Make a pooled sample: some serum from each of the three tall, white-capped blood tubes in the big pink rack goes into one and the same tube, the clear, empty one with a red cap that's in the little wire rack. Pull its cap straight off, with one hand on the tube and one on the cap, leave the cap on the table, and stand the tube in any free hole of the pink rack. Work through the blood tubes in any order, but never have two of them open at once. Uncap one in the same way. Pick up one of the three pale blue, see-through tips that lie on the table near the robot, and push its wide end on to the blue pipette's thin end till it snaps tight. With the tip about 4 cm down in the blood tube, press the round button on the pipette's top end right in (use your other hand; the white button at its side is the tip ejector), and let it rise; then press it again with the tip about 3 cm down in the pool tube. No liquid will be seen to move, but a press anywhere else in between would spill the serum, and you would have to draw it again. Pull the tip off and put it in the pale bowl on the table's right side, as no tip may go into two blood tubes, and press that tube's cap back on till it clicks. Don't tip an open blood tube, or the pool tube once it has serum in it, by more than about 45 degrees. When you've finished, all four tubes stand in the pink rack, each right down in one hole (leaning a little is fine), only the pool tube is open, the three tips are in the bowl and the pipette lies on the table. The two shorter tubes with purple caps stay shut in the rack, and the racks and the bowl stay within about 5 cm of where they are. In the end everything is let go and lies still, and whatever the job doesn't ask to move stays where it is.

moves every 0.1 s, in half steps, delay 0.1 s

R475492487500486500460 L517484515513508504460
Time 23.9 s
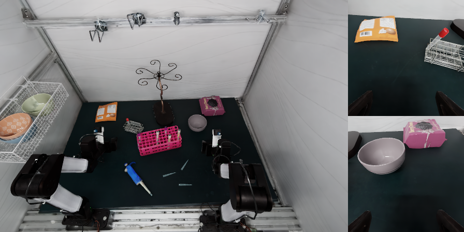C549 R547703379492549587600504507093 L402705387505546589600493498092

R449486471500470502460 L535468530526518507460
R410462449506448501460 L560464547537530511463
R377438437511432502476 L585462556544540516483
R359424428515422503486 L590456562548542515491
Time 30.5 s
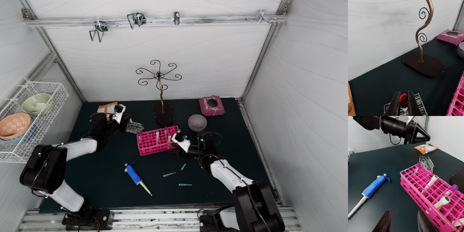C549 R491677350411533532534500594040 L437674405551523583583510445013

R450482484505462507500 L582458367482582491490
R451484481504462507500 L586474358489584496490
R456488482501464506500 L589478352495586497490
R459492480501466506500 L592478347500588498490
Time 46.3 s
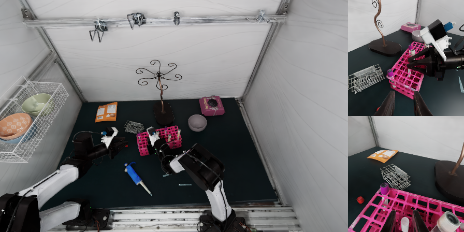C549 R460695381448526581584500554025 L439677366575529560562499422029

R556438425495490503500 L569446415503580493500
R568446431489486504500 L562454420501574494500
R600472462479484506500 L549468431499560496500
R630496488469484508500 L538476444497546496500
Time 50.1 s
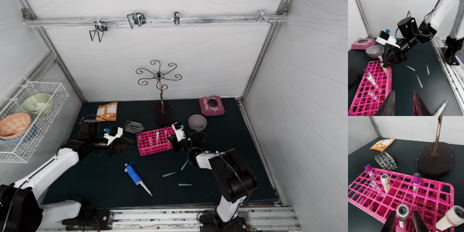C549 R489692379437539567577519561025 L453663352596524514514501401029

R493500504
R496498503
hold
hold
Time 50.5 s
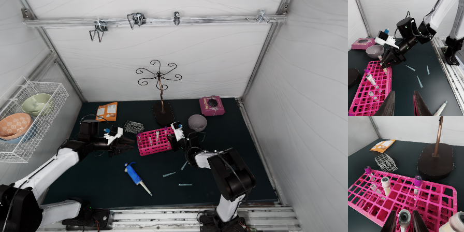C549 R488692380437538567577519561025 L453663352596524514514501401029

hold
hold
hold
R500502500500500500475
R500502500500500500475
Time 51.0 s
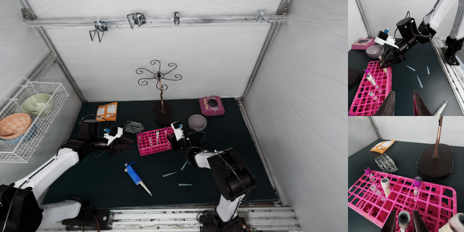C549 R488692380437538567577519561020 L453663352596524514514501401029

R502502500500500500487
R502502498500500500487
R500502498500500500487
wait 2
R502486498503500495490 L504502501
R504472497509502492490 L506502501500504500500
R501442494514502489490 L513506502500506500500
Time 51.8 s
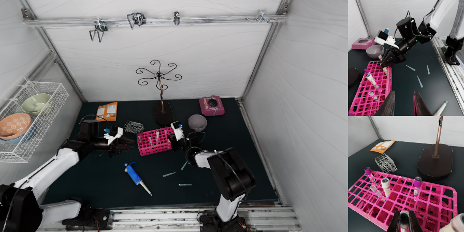C549 R488692380437538568577519561015 L453663352596524514514501401029

R500414492520500488490 L517506503500510500500
R498382488526498489490 L525506503502514500500
R496368489528498488490 L528500507505518497500
R487376476526490489490 L532496508507520496500
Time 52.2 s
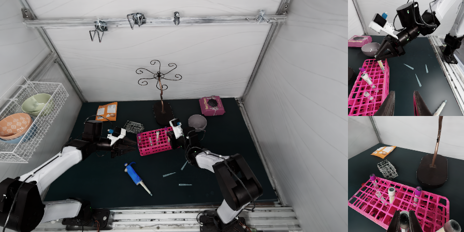C549 R487683379438535570578512562015 L455667352596525511511498401029

R483388467522484487490 L534492507507522495500
R475426446514464489490 L533490504507522495500
R467454429508448490490 L533492502505522495500
R458480413502430491490 L528492498503520495500
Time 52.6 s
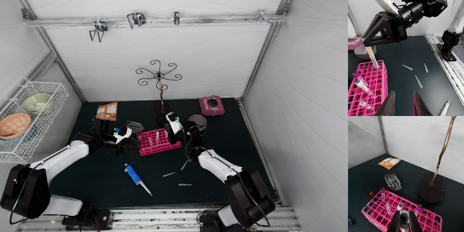C549 R484664375433527569572500569015 L461670354597526502502500400029

R452490402501420494490 L526492499503520495500
R453484399501416496490 L524492497501518494500
R453480397504414499490 L522490498501516494500
R458480404502420500490 L519490494501514494500
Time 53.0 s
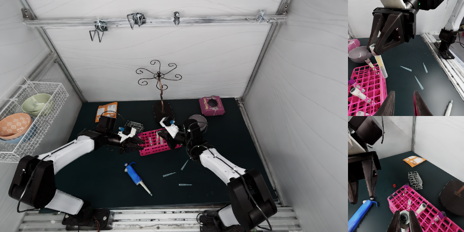C549 R478663362414529542544498590015 L464671355596526496495501400029

R462490414500428500490 L517488495501514494500
R473500428496442499490 L516486499501512494500
R480500441496454499490 L515484503499510494500
R491500455496468499490 L524480499499508494500
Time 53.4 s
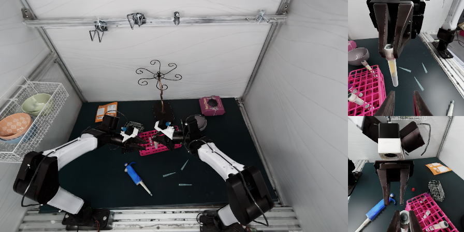C549 R473660353405528515515495599015 L466672356596526492491502400029

R495500466496480499490 L533476493499506494500
R498500472496486499490 L547472489499506494500
R500500478496490499490 L551470490
R500498480496490501490 L545476493
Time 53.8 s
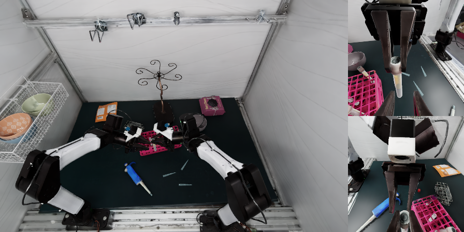C549 R473661350404528508507495600015 L472670354596524488488502401029

R498496482496492501490 L538478494
R499494486496494501490 L522484498
R500494490 L512486498
R501494494 L502488502
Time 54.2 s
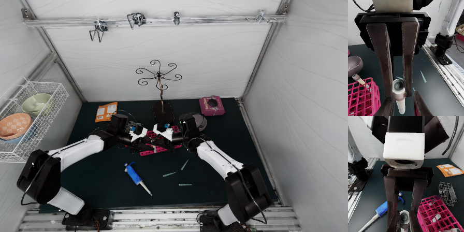C549 R473661348404528505504497600015 L477669353596524488487501401029

R502496498 L502488502
R500496500 L502490500
R500496500 L502490498
R500496500 L500490498
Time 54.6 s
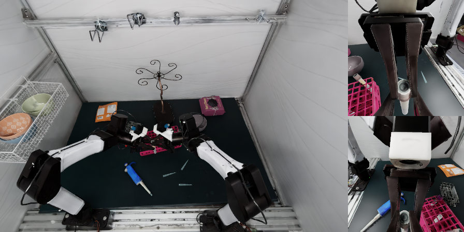C549 R473661348404529503503498600015 L477669354596524489488501401029

R500496500 L500492498
R500496502 L502494498
R500496500
R500496500
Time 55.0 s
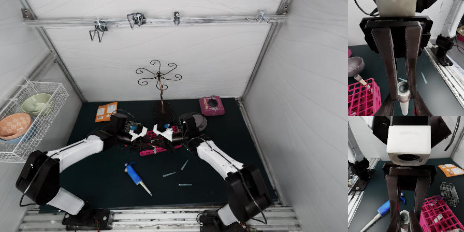C549 R473661348404529503503498600015 L477668353597523489488501401029

R500496500
R500496502
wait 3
L500498500500502500471
L500498500500502500471
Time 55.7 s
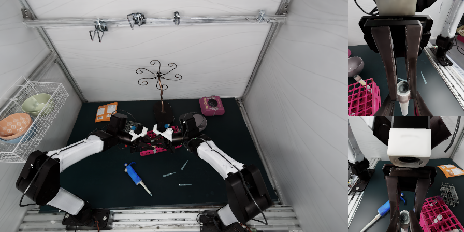C549 R473660347404528503503498600015 L477668353597523489488501401020

L500498500500502500489
L500498500500502500490
L500498500500502500490
hold
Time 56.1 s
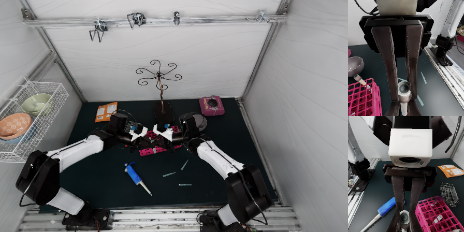C549 R473660347404528503503498600015 L477668353597524489488501401011

hold
R498462498515500503490 L498510500496500503490
R495422495527498505490 L498518500495498505490
R491376487543496510490 L496530503491496508490
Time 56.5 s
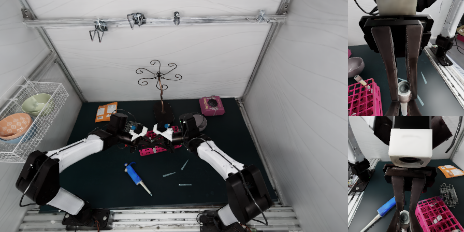C549 R473659347404528504503497600015 L477667353597524489488502401011

R485336476556494515490 L494546501486494513490
R482300461568490523490 L492566502481490518490
R480268449580486531490 L491588504476486525490
R489338453558488523490 L492574502480490520490
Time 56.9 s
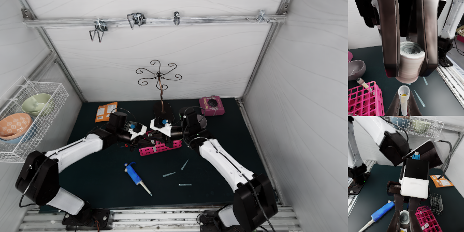C549 R471640345403523509503476597015 L477666354597524489488502401011

R496446480524496507490 L494550501487492515490
R498574521482502489490 L498530498493496507490
R498640543457504480490 L499520496496500503490
R504678548442504477490 L501512496500502498490
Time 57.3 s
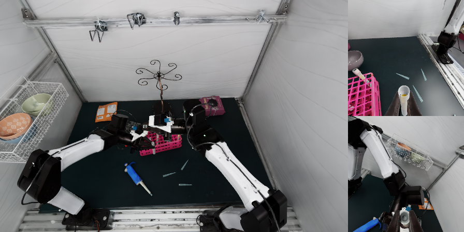C549 R471624341401512509503457590015 L477671354596528490490497401011

R509690547434504476490 L503506495503502495490
R512664530439504482490 L503504493503504493490
R511634516449502488490 L503504493502504491490
R507610505457500490490 L505496493504506491490
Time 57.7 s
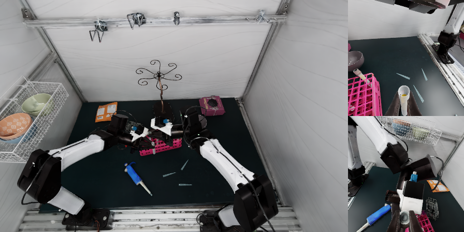C549 R472645347403524508504480598015 L477670354596527490490499400011

R506586501466498495490 L502500491503504493490
R504556499477498496490 L500504492
R505540497483498497490 L500506492
R504536497485498499490 L500508490
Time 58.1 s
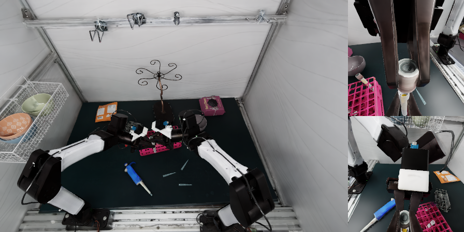C549 R472653348404527506504491600015 L477669355596524490489502401011

R504536497485498497490 L500510490
R505536497485498497490 L500510490
R505538497485498497490 L498506492
R505536497487498496490
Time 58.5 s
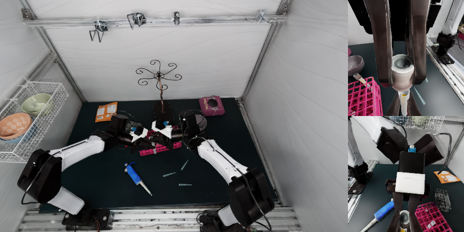C549 R472654348404527506503492600015 L477670354596524489488502401011

R504526497489498498490
R502510498
hold
hold
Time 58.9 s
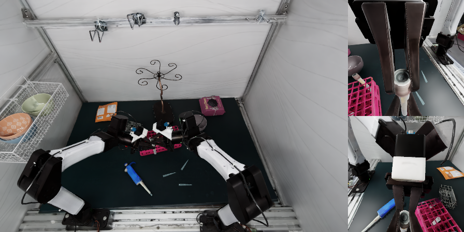C549 R472657348404528503503497600015 L477670353597523489488501401011

hold
hold
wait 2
R505484507500508498490
R511466514500516498490
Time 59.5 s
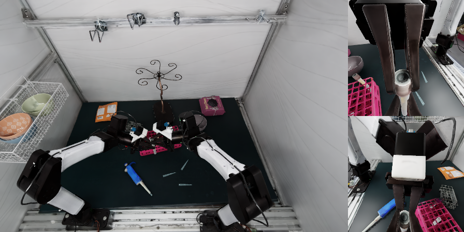C549 R473658347404528503502498600015 L477670353597523489488502401011

R544462518502538500490
R576456522506558501490
R598466529511570502490 L501500506
R601478545513572502490 L502498512500496500490
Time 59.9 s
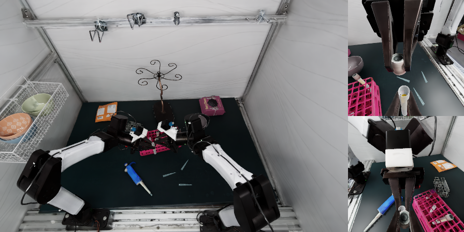C549 R479656348406530518519501598015 L477670353597523489488502401011

R595514575510568500490 L493498526500480500490
R595544595507564496490 L484498542500464500490
R595560605507562495490 L467502558500440500490
R593562608507560495490 L455498580504424499490
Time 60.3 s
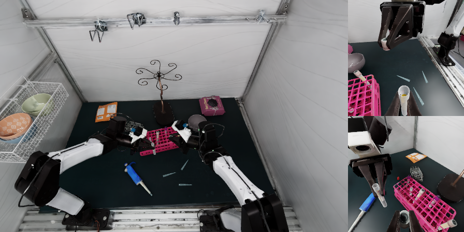C549 R493662357417532546549501587015 L476671354597524495495499400011

R591560606511556496490 L446494595504412497490
R590554604513552495490 L442490606505406497490
R580556596518544496490 L439488604505404495490
R568558586520536496490 L437488602505406495490
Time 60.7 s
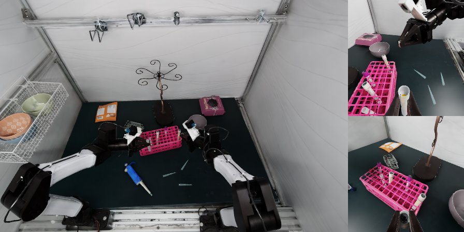C549 R507678372433538564570502571015 L468673361592525530531498405011

R553572569520526498490 L443486591507416495490
R542580557520518498490 L451486581507426495490
R534582546520512498490 L464498564507444495490
R529578543520508498490 L472510553507458496490
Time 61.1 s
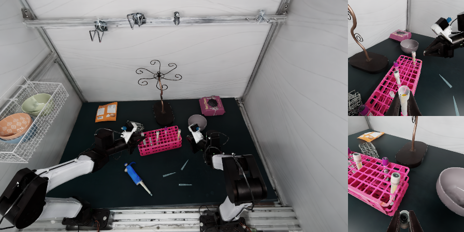C549 R514698379442541570578503563015 L460674371576525560562499422011

R522556538522506498490 L478522543506472499490
R517538533524504497490 L487534535504480499490
R507518525524500497490 L491522526504486499490
R504508522522500498490 L494508522506490499490
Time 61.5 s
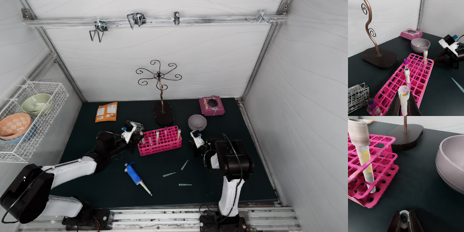C549 R518714382444542572580503560015 L458679375569526568571499429011

R501500516516500497490 L496492519508490498490
R502500512512500498490 L495492517508492498490
R504500509507502496490 L495496517506492499490
R504500507505502497490 L495498515504492499490
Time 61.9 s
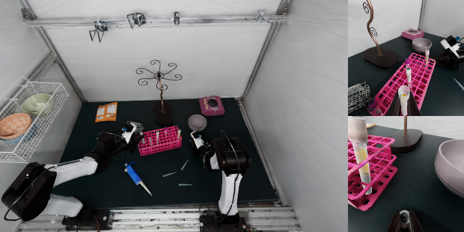C549 R518714384443537574579500561015 L458679375568524569571499430011

R504500507505502497490 L496500513502494500490
R504500507505502497490 L498498509
R504500507 L499498504
R503500505 L498496502
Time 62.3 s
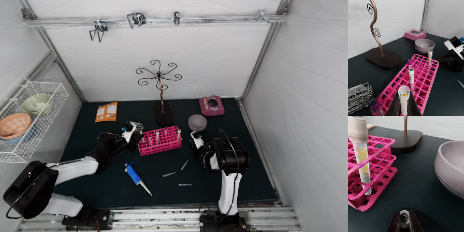C549 R518714384443536574579499561015 L457679377566524571573500432011

R503500505 L500498502
R503500505
R503500504
hold
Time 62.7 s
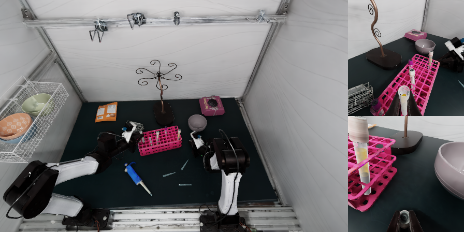C549 R518714384443536574579498561015 L457679377566524572574500432011

hold
R500500502500500498520 L500500500
R500500502498500500520 L500504500498500502490
R498500500498500500517 L500504500
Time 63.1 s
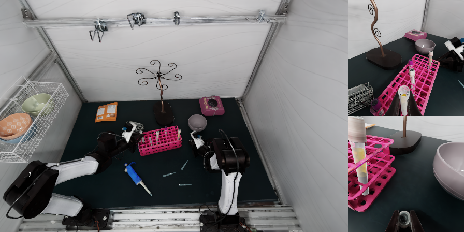C549 R518715385445536575580497560025 L457679377566524572574500432011

R498496500 L500504500
R498500498 L500512502
R497502496496498501500 L500520502
R502484489 L500530502
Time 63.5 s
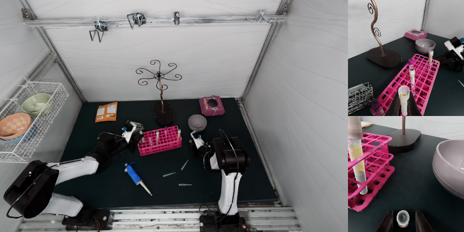C549 R519715385445537575580498560033 L457680377566524571574500432011

R505466483494498501500 L500532502
R509434472494498501500 L498548498
R511406463 L497562496498500502490
R504390458 L497564495
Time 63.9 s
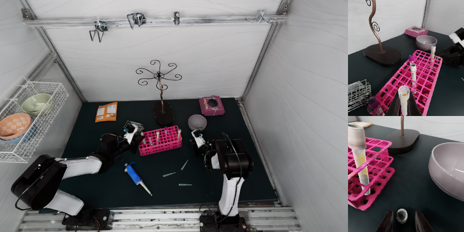C549 R520710384446538575581498559033 L457686378565526571574499432011

R497394456500496502500 L499550496500500502490
R491424457496494501500 L499534496502500502490
R492450461494494501500 L497528496
R492486469490496502500 L497516495
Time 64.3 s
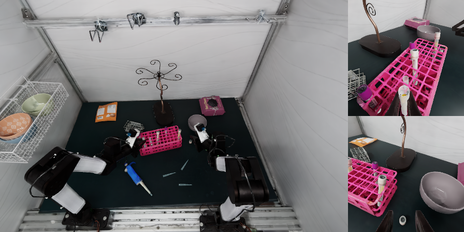C549 R521691381446534577581495558033 L457696378565529570574498432011

R493498477492496502500 L497510495
R493500483496496501500 L497502495
R493494487 L497504495
R494490489 L496506493
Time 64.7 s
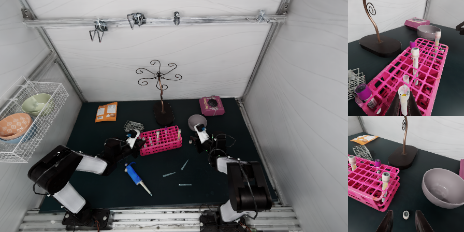C549 R521691379446537576581498559033 L457696378565528571574499433011

R494488489 L496508493
R494488491 L497508495
R495492493 L497504496
R497498495
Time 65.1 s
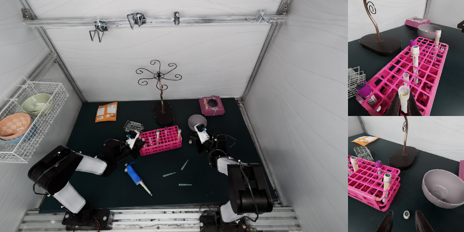C549 R521690378446537576581497559033 L457697377565528571574499433011

R497502496
hold
hold
hold
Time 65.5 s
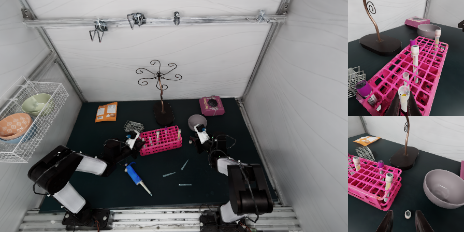C549 R521690377445536575580497560033 L457697377565528571574499433011

L500500500500500500516
L500500500500500500516
L500500500500500500513
hold
hold
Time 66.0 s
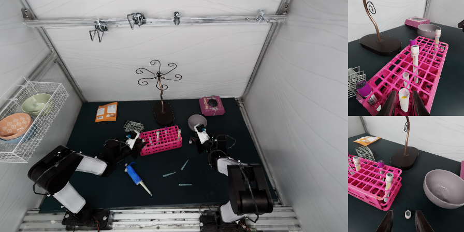C549 R521690377445536575580497560033 L457697377565528571574500433025

hold
L500506498498500500500
L499510496496500503500
L499494494
L496476491496502503500
L474466471494500501500
L450458453492498502500
L437474441482488502535
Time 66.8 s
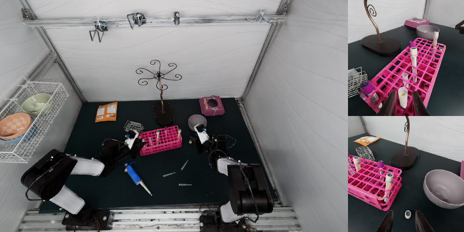C549 R521690377445536575580497560033 L456695376565529571574500433025

L431494442470478504535
L452518444452466504518
L463538446438454504500
L475550446427446504500
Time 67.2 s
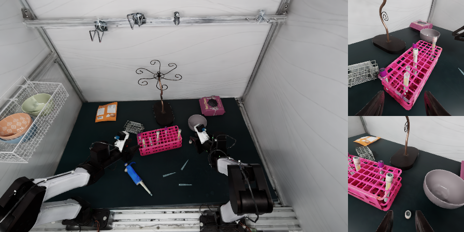C549 R521690377445536575580497560033 L447686368559530575579497439060

L474544450425438505500
L469530457427432504500
L463524456427428504500
L460526453428426506500
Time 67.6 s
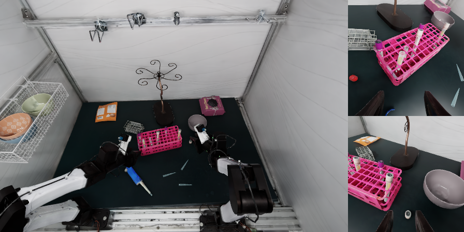C549 R521690377445536575580497560033 L448691358542557571591480463060

L459530447428426506500
L458532443426428509500
L457528439426428509500
L461522438428428508500
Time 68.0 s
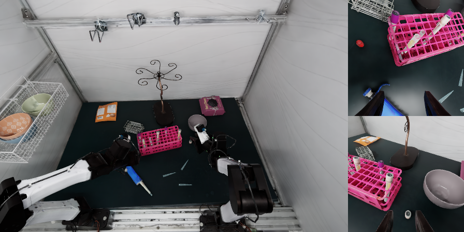C549 R521690377445536575580497560033 L448693352522579557597474499060

L464518434429430510500
L465518429429432510500
L469514427428434508500
L470512431432440507500
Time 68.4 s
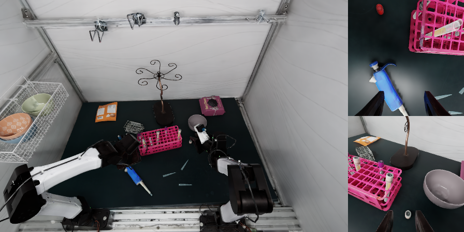C549 R521690377445536575580497560033 L447695346506594534591481536060

L471508435436444509500
L471504445449452508500
L472500453457462509500
L474494462469474508500
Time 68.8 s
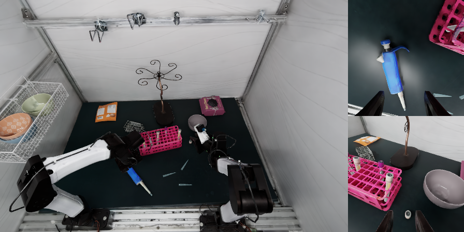C549 R521690377445536575580497560033 L447697339501599511581493559060

L476492472479482508500
L479490476485488507500
L478490480487490507500
L478490482489492508500
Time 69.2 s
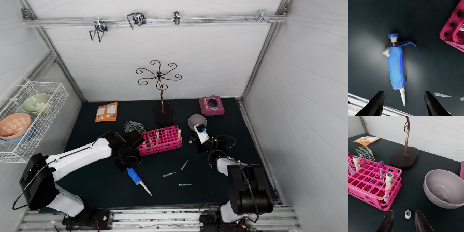C549 R521690377445536575580497560033 L447697337500600504577497564060

L478490484489492508500
L480492484491494508500
L483496487493496505500
L487500488495498505500
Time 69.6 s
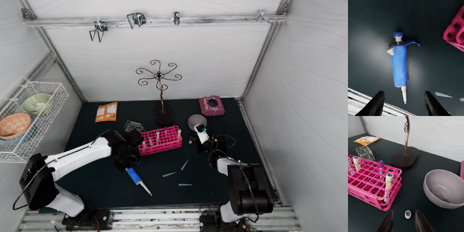C549 R521690377445536575580497560033 L445696336499600502575500566060

L493500493
L497498496
hold
hold
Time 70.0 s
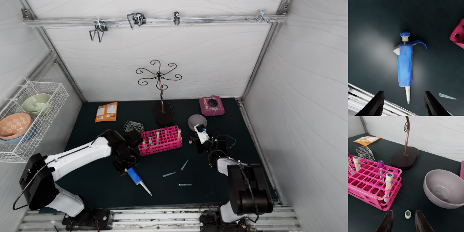C549 R521690377445536575580497560033 L444696335496600499574503567060

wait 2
L505520507504500497500
L511540512505500495500
L506570509
L501594504
L501596504500500500500
